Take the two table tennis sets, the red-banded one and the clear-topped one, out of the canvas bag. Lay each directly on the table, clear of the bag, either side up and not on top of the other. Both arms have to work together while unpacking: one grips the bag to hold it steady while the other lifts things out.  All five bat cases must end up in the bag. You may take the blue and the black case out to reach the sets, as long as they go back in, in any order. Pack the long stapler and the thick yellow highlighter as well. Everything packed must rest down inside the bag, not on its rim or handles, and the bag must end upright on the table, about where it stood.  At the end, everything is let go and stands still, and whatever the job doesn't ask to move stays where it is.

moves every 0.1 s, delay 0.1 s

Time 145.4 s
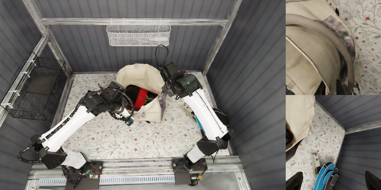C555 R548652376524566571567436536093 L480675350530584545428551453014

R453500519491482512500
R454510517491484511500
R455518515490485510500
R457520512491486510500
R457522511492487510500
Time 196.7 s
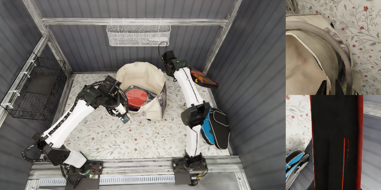C555 R575669406571556543536419546034 L480676350538587530426548453011

R532508524514513501490 L503497496498501495491
R527503521512511499490 L503497496498501495491
R528505521512510499490 L503497496498501495491
R527505523514509500490 L503497497499501496491
R531508525515510501490 L503497498499501497491
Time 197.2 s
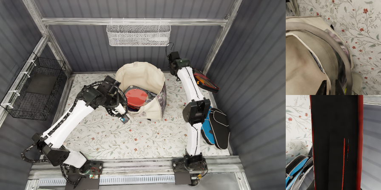C555 R584679411572559536545420540034 L480676349540587528427549453011

R525500522514508500490 L503497499
R528500523515508499490 L503497499
R528504525515508500490 L502497500
R531509528515509501490 L502497500
R526500524514507499490 L502497500
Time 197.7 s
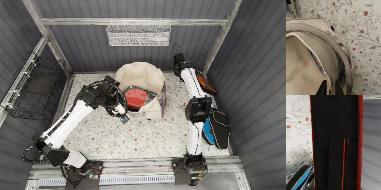C555 R591689416570563533554422533034 L480676348542587527428550452011

R527502524515507499490 L501497501
R527504525515507500490 L501497501
R531507529516508501490 L501498501
R526501526515507499490 L501498501
R528503526515507500490 L501498501
